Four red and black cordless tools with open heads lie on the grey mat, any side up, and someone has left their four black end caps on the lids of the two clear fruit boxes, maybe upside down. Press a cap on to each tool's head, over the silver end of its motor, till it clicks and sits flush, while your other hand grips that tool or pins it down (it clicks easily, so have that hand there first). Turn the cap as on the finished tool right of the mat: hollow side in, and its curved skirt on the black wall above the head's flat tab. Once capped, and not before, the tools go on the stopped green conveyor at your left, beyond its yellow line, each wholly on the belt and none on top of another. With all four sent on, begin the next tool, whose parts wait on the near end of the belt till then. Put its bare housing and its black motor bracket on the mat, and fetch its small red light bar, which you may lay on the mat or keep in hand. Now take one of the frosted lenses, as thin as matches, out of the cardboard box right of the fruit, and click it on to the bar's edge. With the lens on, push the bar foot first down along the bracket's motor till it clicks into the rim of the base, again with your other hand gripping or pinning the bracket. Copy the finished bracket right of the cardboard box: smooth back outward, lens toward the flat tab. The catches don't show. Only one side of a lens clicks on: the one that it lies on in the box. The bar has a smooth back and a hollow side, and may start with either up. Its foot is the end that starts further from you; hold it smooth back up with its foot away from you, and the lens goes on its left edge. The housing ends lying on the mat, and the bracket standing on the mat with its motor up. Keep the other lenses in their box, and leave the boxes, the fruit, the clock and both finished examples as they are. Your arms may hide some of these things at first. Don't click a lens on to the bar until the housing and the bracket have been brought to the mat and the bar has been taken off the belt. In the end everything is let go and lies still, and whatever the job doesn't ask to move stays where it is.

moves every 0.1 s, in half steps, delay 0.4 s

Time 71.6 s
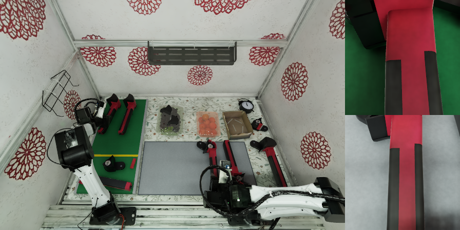C551 R554698317501561579600502497058 L402706412520555581596505473048

R492572523 L487442453498500501530
R482560536499500509500 L490416454503500501530
R477550544498498512500 L495412452503502501517
R472536542501494513500 L512416460499504498500
R476532536500490506500 L522420469494506496500
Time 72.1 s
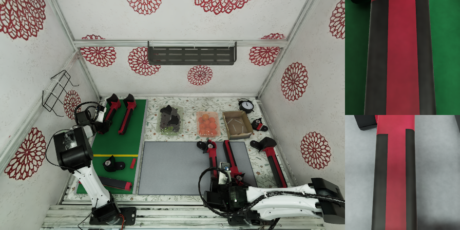C551 R556707319504561579600499495058 L402710404520562576597500475055

R475524534504490505500 L530420479491506495500
R478512524504492505500 L524432490494504496500
R478502514505492507500 L542434491494504496500
R479494507503494507500 L568444491487504495500
R484496504502496506500 L585446491482504494500
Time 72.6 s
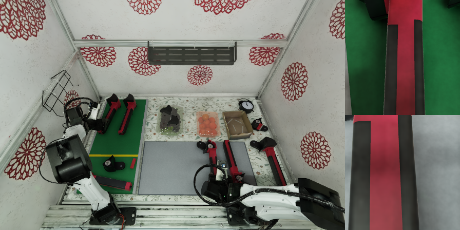C551 R557717326506563577600499492058 L401695397518562576597501476078

R490496502502496506500 L563452495487502495500
R492496501 L559460491486498497500
R494498500 L564472488481496497500
R496498500 L579474487480496498500
L566470492487498499500
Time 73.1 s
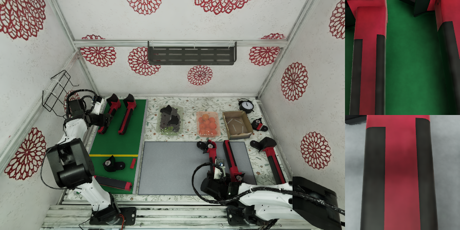C551 R555719328504562578600500495058 L411685396523567570596497472078

L563470489487496501500
L563472489486494502500
L576474490484494502500
L564474493488496503500
L562480492489494505500
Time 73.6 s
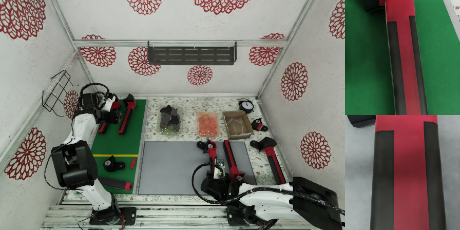C551 R554718328502561579600502496058 L425683394525575562595492471078

L561488490487492505500
L572488492485492506500
L561488496489494505500
L559494497488494507500
L561508496484492509500
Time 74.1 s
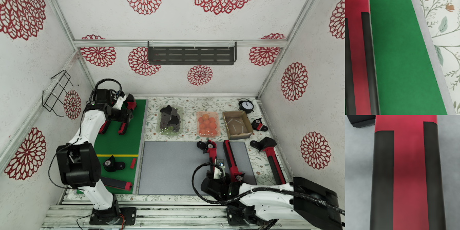C551 R554718328502561579600502496058 L439681392524581554595491472078

L574514495481492512500
L560512494486494508500
L558510493487492510500
L558510493488492512500
L571508499489492515500
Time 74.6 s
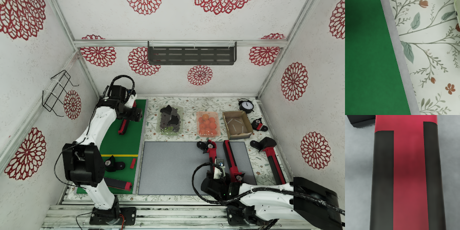C551 R554718328502561579600502496058 L453679390520585549596493472078

L559510497490494513500
R500500500499502498460 L558512493490494513500
R500500500499502498460 L557512491491492515500
R501500502499502498461 L569510495492492518500
R501500502500502500466 L558510493494494516500
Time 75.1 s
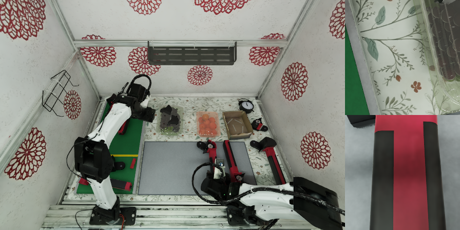C551 R554718328502561579600502496058 L469680388516589543596496471078

R500500500500500500466 L557512491494494516500
R500500500500500500466 L554512490494492518500
L563510495497492519500
L553514493496494517500
L544516491496496517500
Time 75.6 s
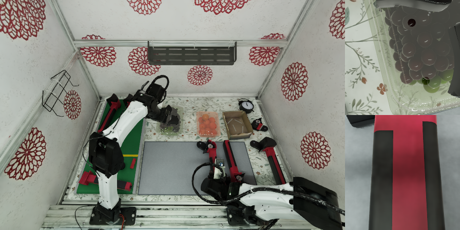C551 R554718328502561579600502496036 L484680387511591539595502470078

L529514492498494516500
L527510497500494515500
L524512496500494515500
L524512495499496513500
L517514495499496513500
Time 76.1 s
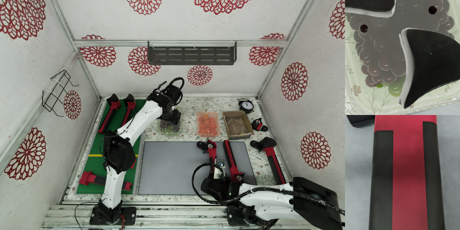C551 R554718328502561579600502496036 L497681385505592538595508469078

L511514495498496512500
L510512498500496511500
L512512497500496511500
L514512498500496511500
L510514498499498509500
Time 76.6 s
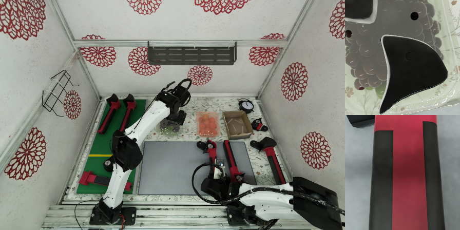C551 R554718328502561579600502496036 L502681385501592539595512470078

L504514498499498509500
L497514499498496510500
L496514500499496509500
L498514501499496507500
L497514499499498507500
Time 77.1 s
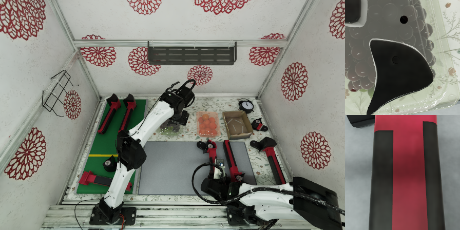C551 R554718328502561579600502496036 L505681385499592540594514470078

L499514498499498507500
L500510500
hold
L501496502
L499492503
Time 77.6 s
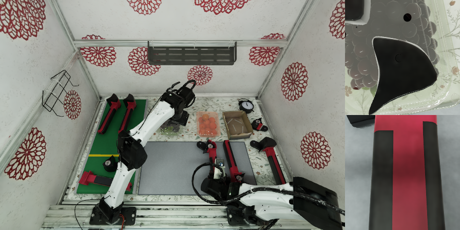C551 R554718328502561579600502496036 L505682384496592539594516471078

L501494502
L500496500
hold
hold
hold
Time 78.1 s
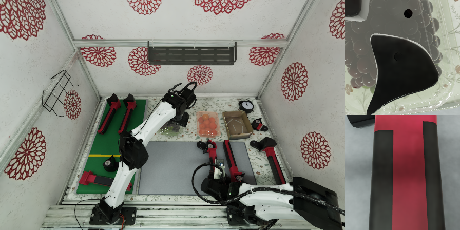C551 R554718328502561579600502496036 L505683384494592539594518472078

L502520521499502498500
L505536537500502496500
L508544544
L505556543495504498500
L501556534492504501500
L503546527492504501500
L503532518492504501500
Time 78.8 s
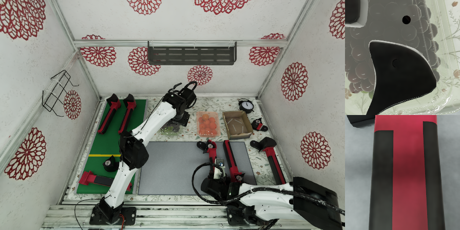C551 R554718328502561579600502496036 L506684386495592540594518472078

L503522512493504499500
L499522507492504501500
L493524503490502502500
L492528506490502502500
L491532504488502503500
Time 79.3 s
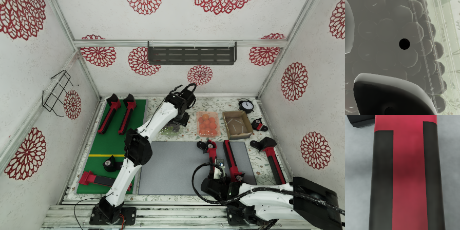C551 R554718328502561579600502496036 L506693392494592538594518471078

L491532504488502503500
L495524504490502502500
L494518500492502501500
L494514496492502501500
L491512495494502500500
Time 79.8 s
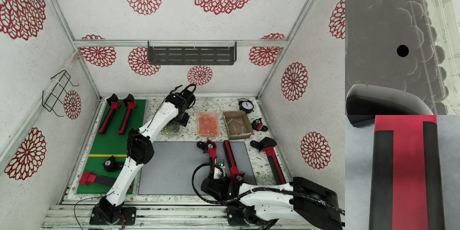C551 R554718328502561579600502496036 L506695393493593535594519470078

L492512497494502500500
L494510496494502500500
hold
hold
hold
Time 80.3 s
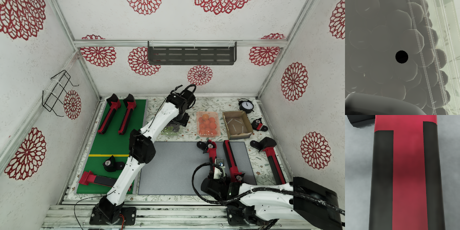C551 R554718328502561579600502496036 L506697393492594533593519470078

hold
hold
hold
hold
L500504500500500500460
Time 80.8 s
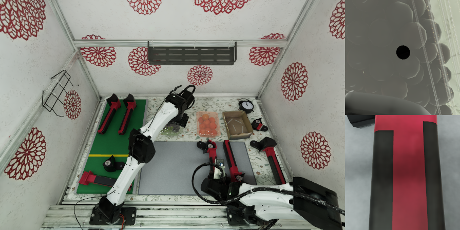C551 R554718328502561579600502496036 L505698393492595532593518469078

L500504500500500500460
L500504500500500500460
L500504500500500500460
L500504500500500500460
L500504500500500500460
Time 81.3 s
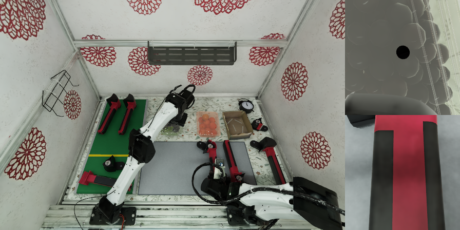C551 R554718328502561579600502496036 L505697393493594532593518469058

hold
hold
hold
hold
hold
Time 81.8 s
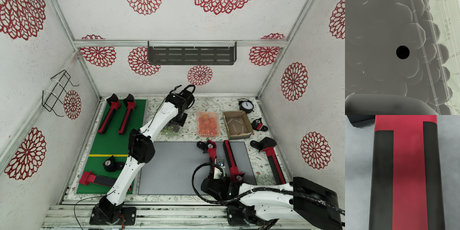C551 R554718328502561579600502496036 L505698393493594532593518469055

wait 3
R498476501 L500502500
R498450501 L502500499
R480426504501496502490
R463408511504494505490
R453406517507492506490
R438418522508488503490 L502486499503500497490
R426432524510482502490 L502472499508500494490
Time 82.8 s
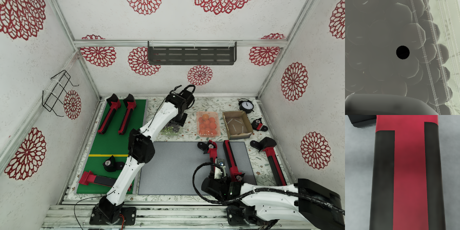C551 R555716327502564577600500497036 L505698393493594532593518469055

R409438527510478502490 L500460500511500491490
R425450522510482504490 L503460501511500491490
R411450526513480510490 L503436503517500489490
R399452529514478514490 L507412506524500484490
R380452535515474515490 L504390505529500481490
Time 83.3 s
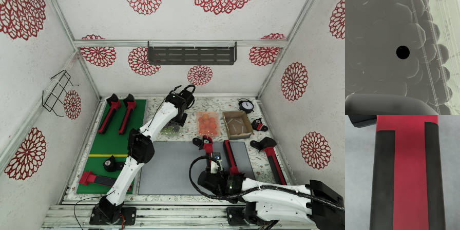C551 R547706329499566575600500502036 L505697393493594533593518469055

R382472534517476519490 L514400477528496480490
R392492532519478520490 L525426451523492482490
R409502527519482520490 L526456442515488485490
R429504523517488521490 L540472436515488485490
R448504520516492522490 L540480434514484486490
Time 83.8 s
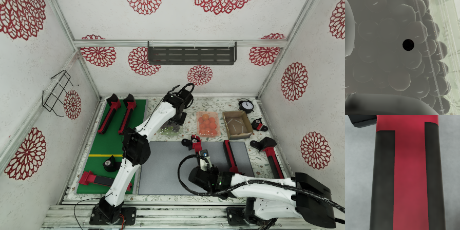C551 R536705331493568573599495514036 L505692392497593537594515470055

R458500519516496522490 L530478436514482486490
R464496517515498520490 L530470436515480485490
R464490517515498520490 L527470439515480483490
R465484519515498520490 L524472443515482485490
R468482517514498518490 L518472460514484486490
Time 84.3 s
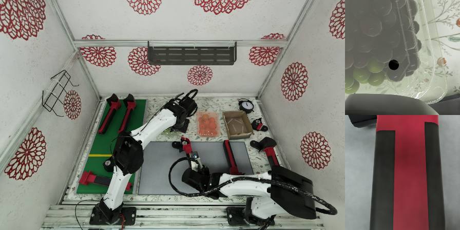C551 R528713332487567573597495522036 L509691378499592539596512474055

R471482514513498516490 L513480473512486488490
R473484513512498514490 L509484481513488490490
R475484513512498512490 L506490482511490491490
R477486512512498512490 L508486484511492491490
R479486511511498511490 L511480489511494491490
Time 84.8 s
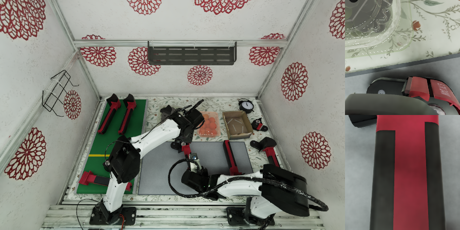C551 R526716333485566574597498522035 L513693365500592540598509481055

R479486511511498511490 L510476492513494490490
R479486511510498509490 L509476490512494493490
R480488510510498509490 L506478489512494493490
R480488510510498509490 L507478491512494493490
R482488510510498509490 L504476494510496494490
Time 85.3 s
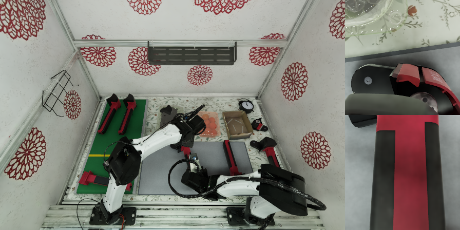C551 R526717333484565575597499522035 L514697361499591540599507485055

R482486510508498510490 L504470498510496494490
R482486510508498508490 L503466501510498494490
R482486510508498508490 L503466501510498494490
R482486510508498508490 L503466501510498494490
R484486509508498508490 L502468499511498495490
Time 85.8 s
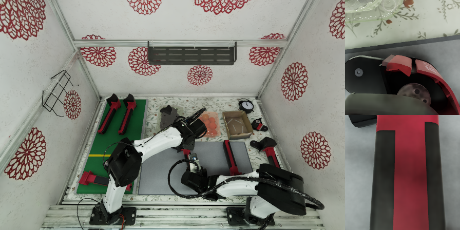C551 R525717334483564575598499522035 L515699359499591541599507486055

R486486508508498508490 L502472499509498496490
R488486507506500508490 L500482500506498498490
R490486506506500508490 L498496501
R492488506505502507490 L498504501
R495492504 L498504501
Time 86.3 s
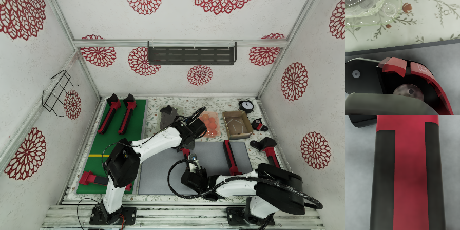C551 R525717334483563575597499523035 L515697359501590544599505487055

R499494503 L498504501
R501496502 L500504500
L500504500
L500504500
L500504500
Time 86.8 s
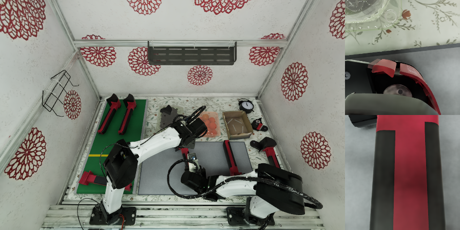C551 R523716334480561576597502524035 L516695359502589546599504488055

L500504500
L500504500
L500504500
L500504500
L500504500
L500504500
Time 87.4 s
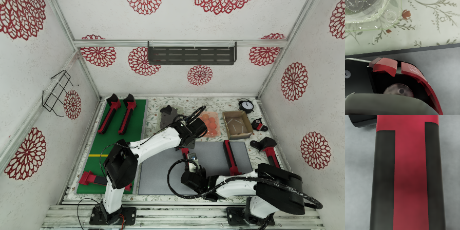C551 R523716335480561577597502523035 L516695359502589546599504488055

L500504500
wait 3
R498508501 L502510506499504503490
R498514501 L504516509497508503490
R496518502 L505518513496510506490
R494512500 L507512512497510503490
R494504500502500506490 L507506512500506500490
R496502502502500506490 L505504511
L506508510
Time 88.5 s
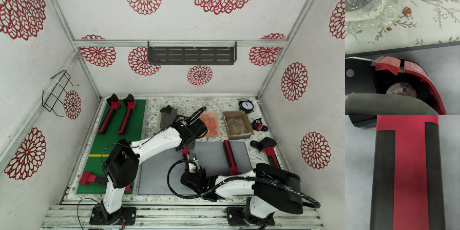C551 R523717335482561577597500523035 L516697359500589545599506487055

L504510509
L503510507
R504504498 L500510504
R506504498 L500510504
R504504498 L497510503
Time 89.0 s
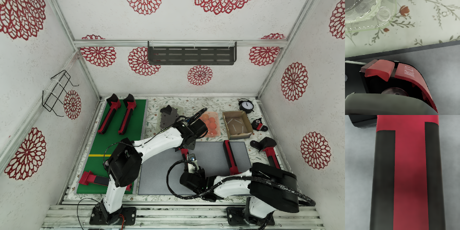C551 R522718335481560577597502523035 L516698360500590544598508484055

L497510503
L499510503
L501504502
hold
hold
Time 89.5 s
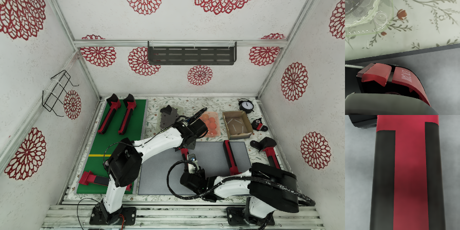C551 R522718335480560578597503523035 L516699361501589545598507484055

hold
hold
hold
hold
hold
